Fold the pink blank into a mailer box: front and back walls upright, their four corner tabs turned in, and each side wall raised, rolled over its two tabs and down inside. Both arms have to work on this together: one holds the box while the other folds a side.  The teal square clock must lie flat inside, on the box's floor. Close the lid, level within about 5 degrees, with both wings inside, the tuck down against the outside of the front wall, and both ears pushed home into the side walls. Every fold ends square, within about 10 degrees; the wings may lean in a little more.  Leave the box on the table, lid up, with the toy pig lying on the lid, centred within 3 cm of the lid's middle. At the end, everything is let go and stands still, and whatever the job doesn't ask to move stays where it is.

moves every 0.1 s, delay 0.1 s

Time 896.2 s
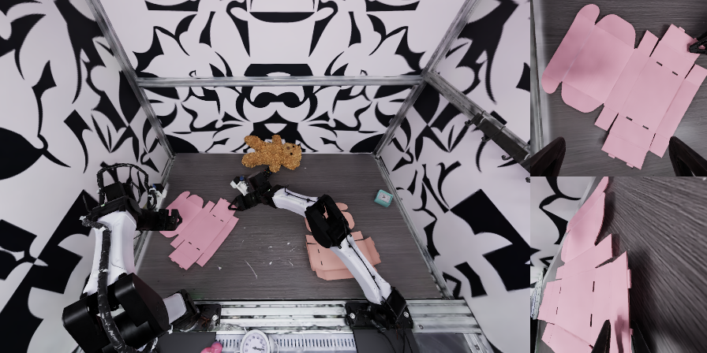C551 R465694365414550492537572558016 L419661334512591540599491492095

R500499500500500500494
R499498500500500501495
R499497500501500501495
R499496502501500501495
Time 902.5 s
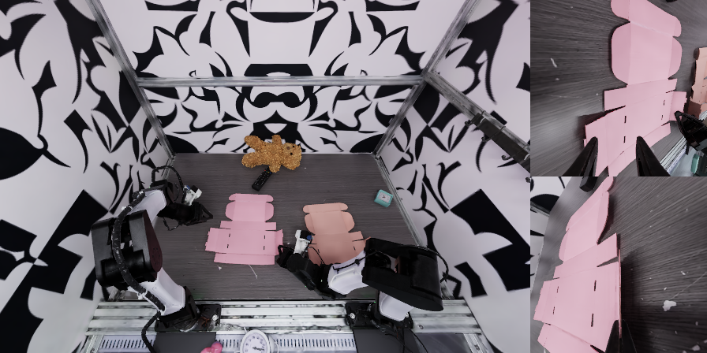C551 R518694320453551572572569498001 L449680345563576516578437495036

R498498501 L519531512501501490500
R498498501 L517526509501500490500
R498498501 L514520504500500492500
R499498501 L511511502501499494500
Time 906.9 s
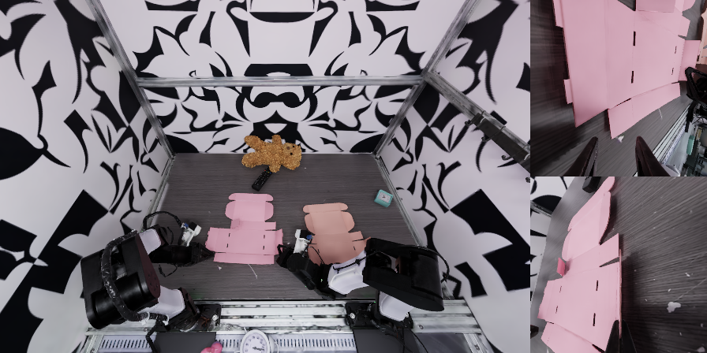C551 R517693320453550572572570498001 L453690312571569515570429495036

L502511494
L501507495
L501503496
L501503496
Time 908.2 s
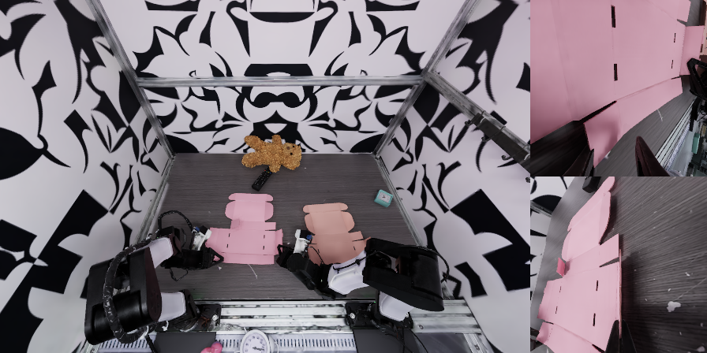C551 R517693320453550572572570498001 L463692309571569514570429490035

L512491503498496500500
L510489504498496500500
L510489503498497500500
L510489502498497500500
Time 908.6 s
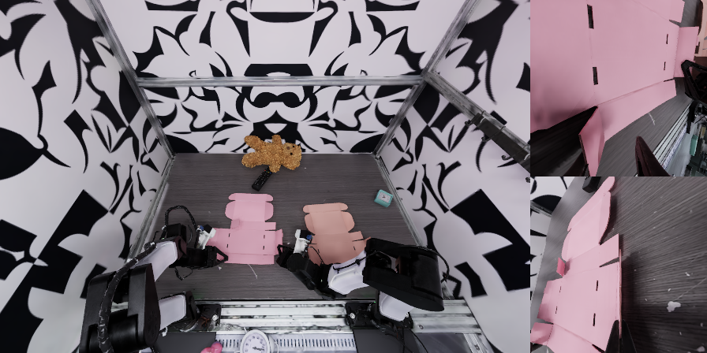C551 R517693320453550572572570498001 L467690309571569514571430491035

L510488503499497500500
L506490504499497500500
L503494504
L489489505
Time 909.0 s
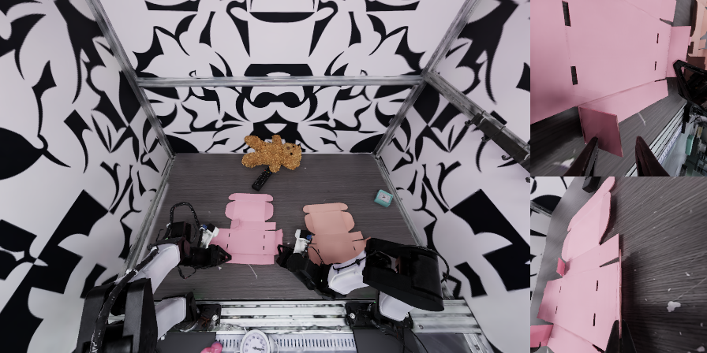C551 R517693320453550572572570498001 L470688309571569513570429493035

L477482506
L474479509503502503500
L479481506505507505500
L490486504507513508488
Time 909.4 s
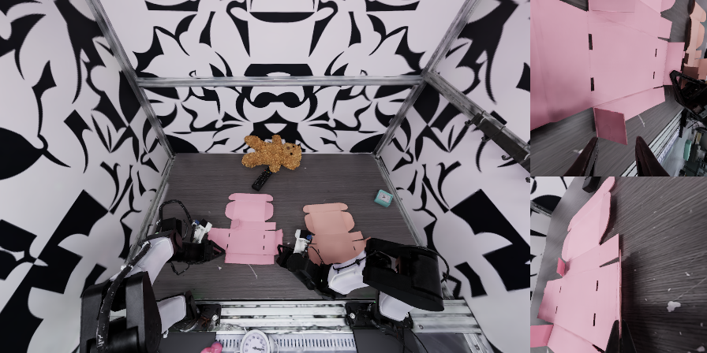C551 R517693320453550572572570498001 L464683313570570517571430493035

L495489505509515510488
L496491510511516512485
L497491512512517513492
L497492514513517513488
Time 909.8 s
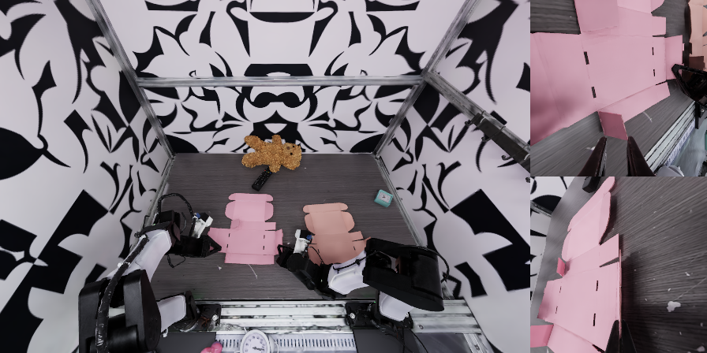C551 R517693320453550572572570498001 L462680317565575515575440473017

L497492515514516514492
L498493516514516514487
L499494517515516514492
L502496521512512511500
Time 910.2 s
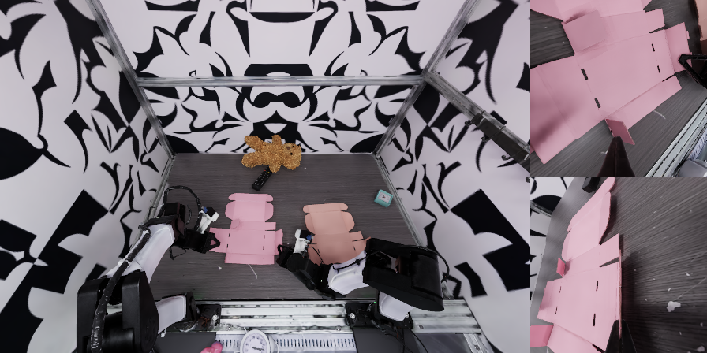C551 R517693320453550572572570498001 L463679319559580514576451456000

L505498522509507507500
L506499522506503504500
L505498520505500503500
L504496519504499502500
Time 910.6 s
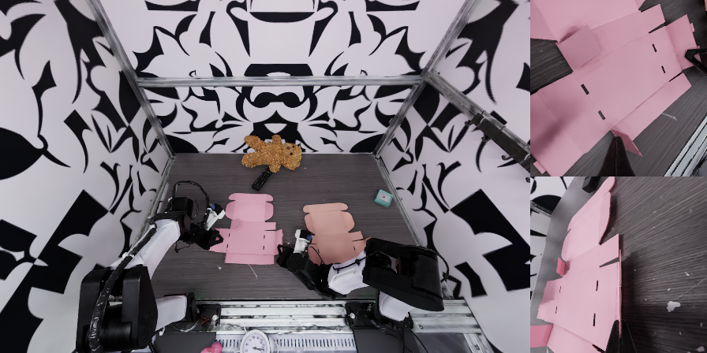C551 R517693320453550572572570498001 L465680323555582513574459446000

L504495518504498502500
L504495518504498501500
L505495517504498501500
L505495517503498501500
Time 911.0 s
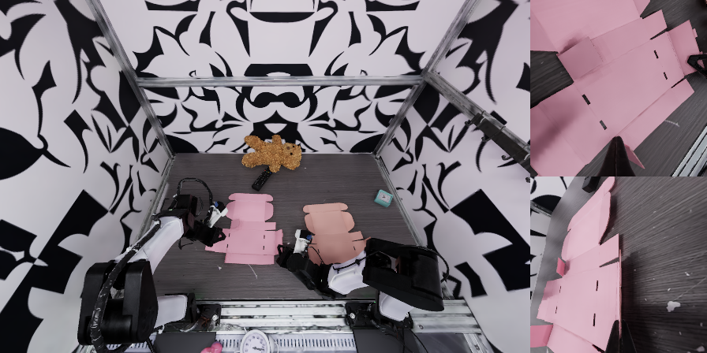C551 R517693320453550572572570498001 L467680325555583513574460446000

L503494515503498501500
L501494513504498501500
L499494510504498501500
L499494509504498501500
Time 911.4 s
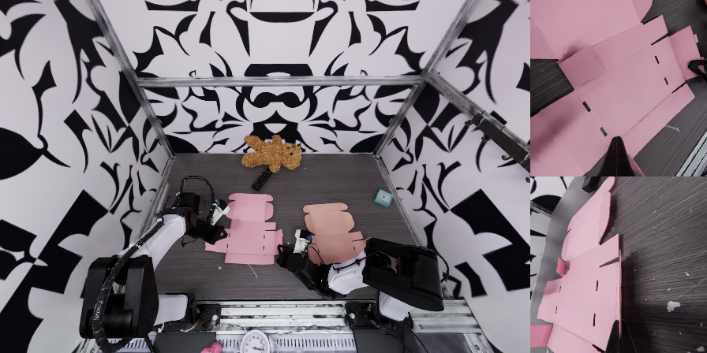C551 R517693320453550572572570498001 L468681327554583513574460446000

L499494508503499501500
L500494508503499501500
L500494507503499501500
L500495505
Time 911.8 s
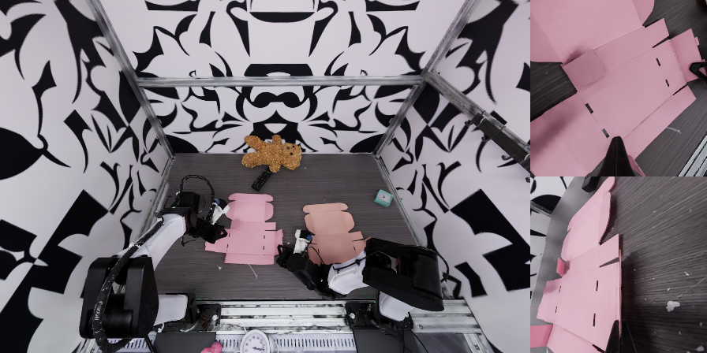C551 R517693320453550572572570498001 L468680328554583514575461446000

L499497503
L500497502
L500497502
L500498501
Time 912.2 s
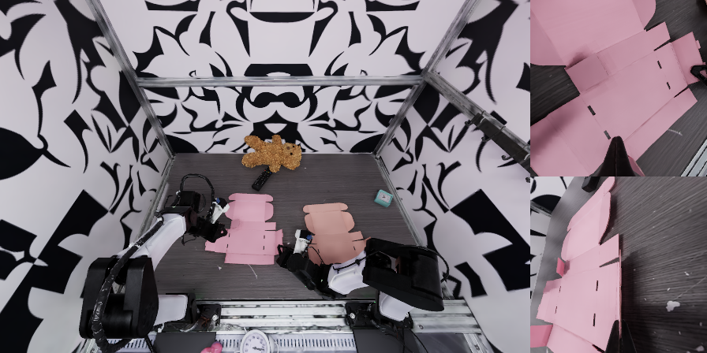C551 R517693320453551572572570498001 L468680329553583516575462446000

hold
hold
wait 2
L505502504501495505500
L510504509501489511500
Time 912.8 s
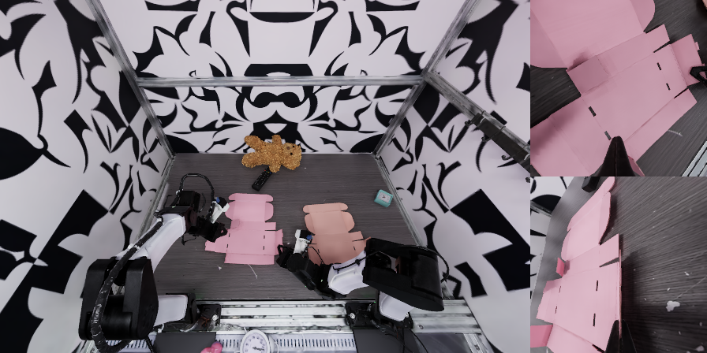C551 R517693320453551572572570498001 L468679329553583517576463446000

L513506512502484516500
L510509515502479518500
L505512517502475519500
L502512519503473520500
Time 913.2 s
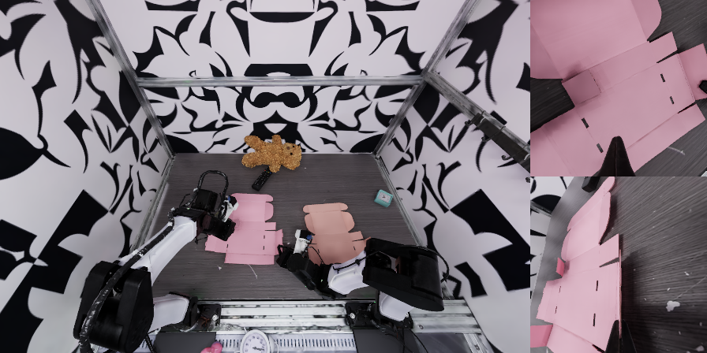C551 R517693320453551572572570498001 L476680332537590524585478453000

L502511521503472521500
L502510524504472521500
L502509524505472521500
L501509523506472521500
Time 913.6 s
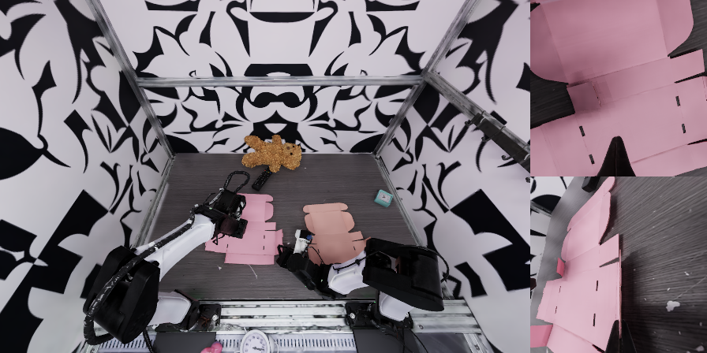C551 R517693320453551572572570498001 L481683337514594531595496470000

L499510520505473522500
L496511516504473523500
L490518512503476526500
L485524508503479529500
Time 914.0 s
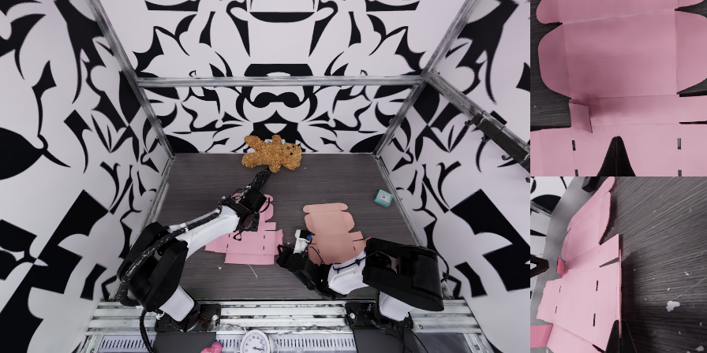C551 R517693320453551572572570498001 L486685343494593536599511488000

L480528504502482530500
L476528502502484530500
L469520501502489523500
L463512500502492516500
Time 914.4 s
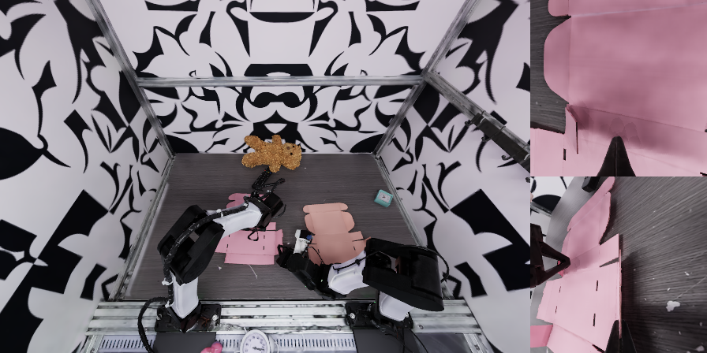C551 R517693320453550572572570498001 L485694346468588535594533502000

L460501498501495512500
L459496497500497510500
L462487498500498508500
L466481499501499507500
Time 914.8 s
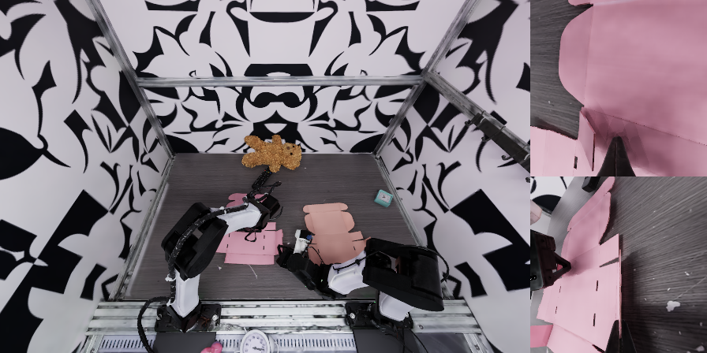C551 R517693320453550572572570498001 L478696347461586534592539507000

L468484499501500507500
L466490496499500508500
L470497494497500508500
L476501494497500508500
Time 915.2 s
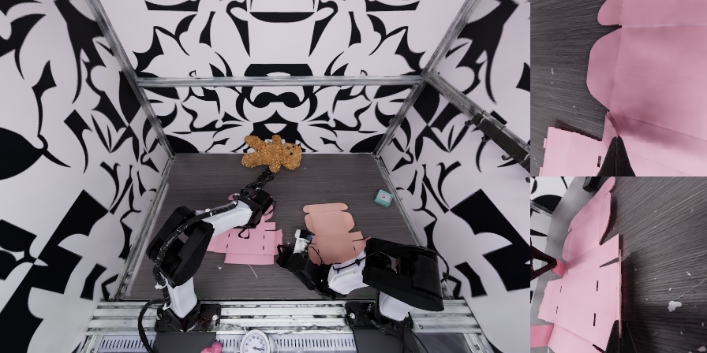C551 R517693320452550572571570498001 L474690348462585536592537508000

L490499486497503501500
L500495478497505494500
L501495478496505494500
L502496483496508490500
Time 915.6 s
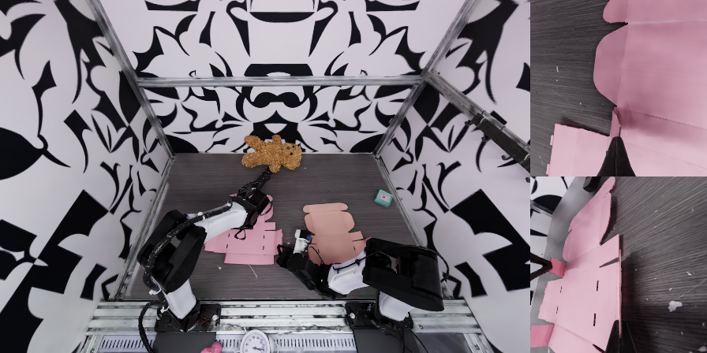C551 R517693320452550572571570499001 L473687345468587537595532506000

L502501484495513488500
L498506482493516486500
L498504485494518485500
L499503489495519483500
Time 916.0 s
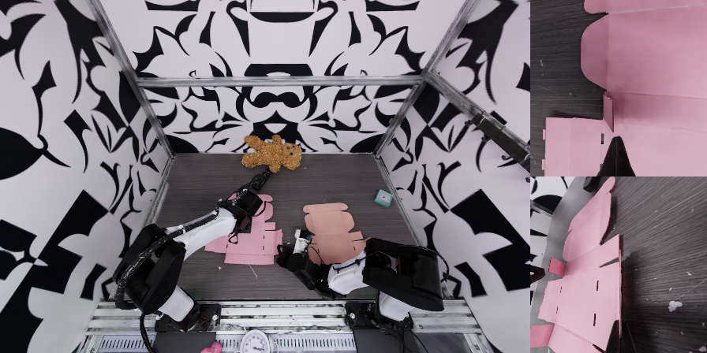C551 R517693320452550572571570499001 L475685341484591537598519495000

L501505488495521483500
L502505488495521482500
L504504488496522482500
L505503487496522481500
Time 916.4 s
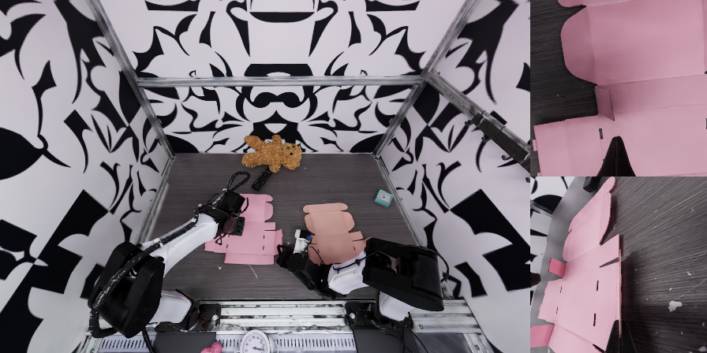C551 R517693320452550572571570499001 L474684338507594534598501479000

L506503486497523481500
L506503486497523480500
L507502485497523480500
L507502488498518485500
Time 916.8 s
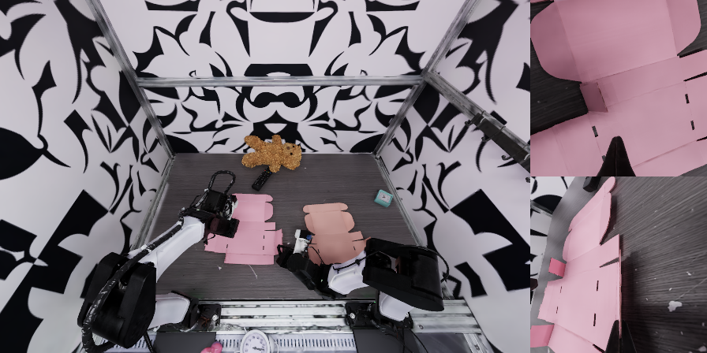C551 R517693320452550572571570498001 L474683336529591528591482463000

L508502486498518485500
L507503483496519483500
L504505484496515487500
L504508484495511491500
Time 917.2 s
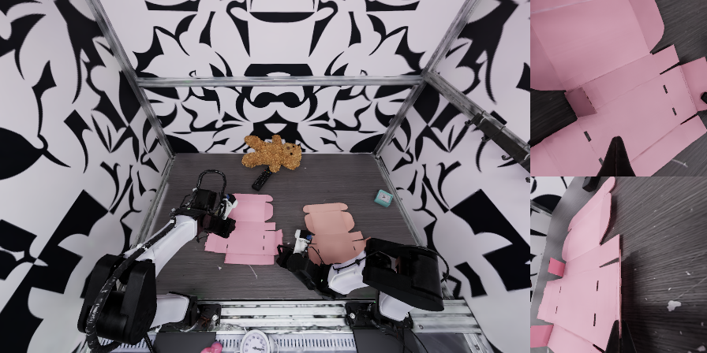C551 R517693320452550572571570498001 L474681335546585524581470450000

L505508485495508495500
L504508487495505496500
L502509488495503498500
L501510489495502498500
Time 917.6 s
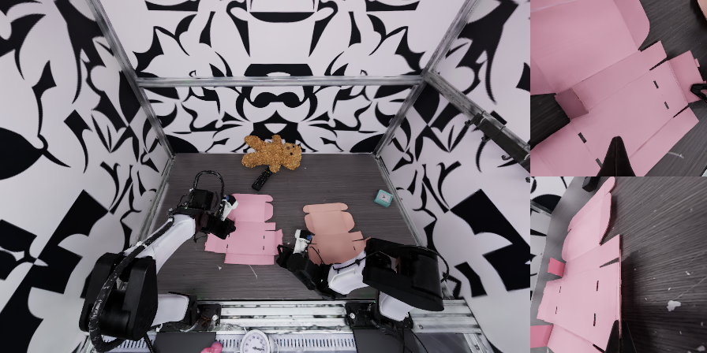C551 R517693320452550572572570498001 L476680333552583521576466445000

L500510490495501499500
L499507493496501499500
L499503496
hold
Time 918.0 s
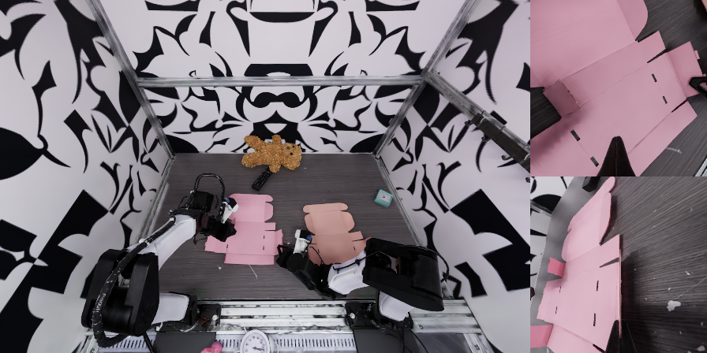C551 R517693320452550572572570498001 L476683331553583516575463445000

hold
hold
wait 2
L501501505500494505500
L502502509501488509500
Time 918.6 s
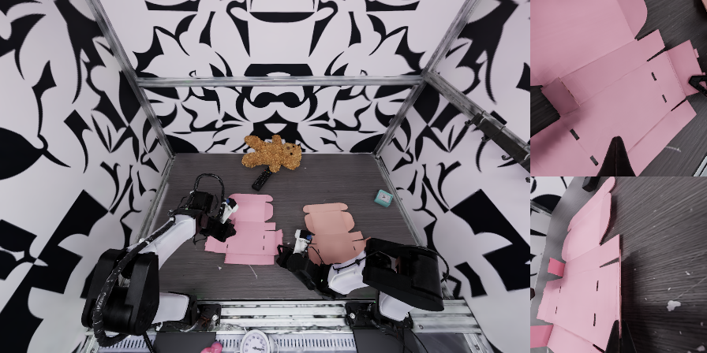C551 R517693320452550572572570498001 L476683331554583516575462445000

L502503514502482514500
L501502519504479516500
L498500524506476517500
L496498527507475517500
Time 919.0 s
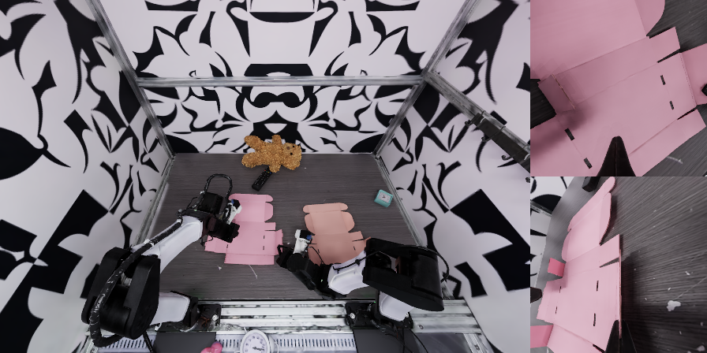C551 R517693320452550572572570498001 L478686331542589518584470455000

L497496529508474517500
L498495532508474517500
L497495533509474517500
L496495532509473518500
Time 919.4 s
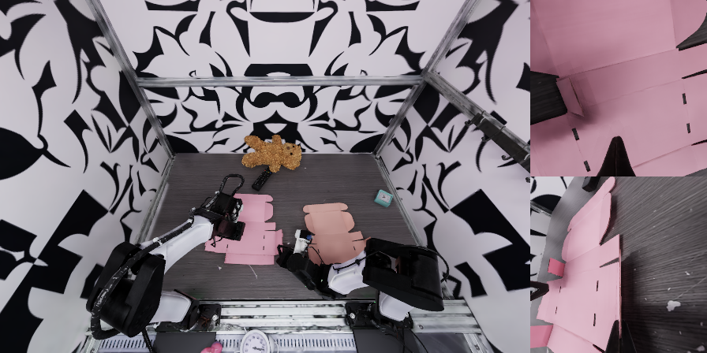C551 R517693320452550572572570498001 L479688334523594525594485470000

L492497530509476520500
L490499529509479522500
L484501525508482523500
L480502522508484523500
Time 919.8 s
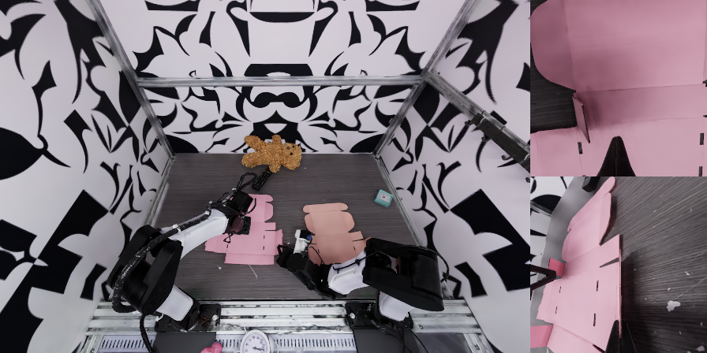C551 R517693320452550572572570498001 L479690341501595530599503487000

L477497518508488517500
L477493514507492512500
L480490512507494508500
L482491510506496506500
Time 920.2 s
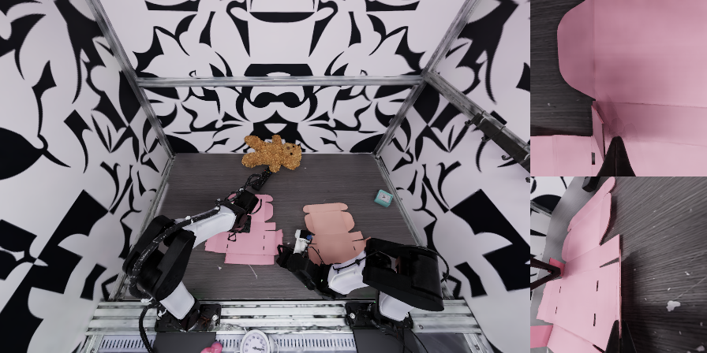C551 R517693320452550572572570498001 L475693344486594531599516494000

L482490509505497505500
L482490508505497505500
L483489507505498504500
L485488507506498504500
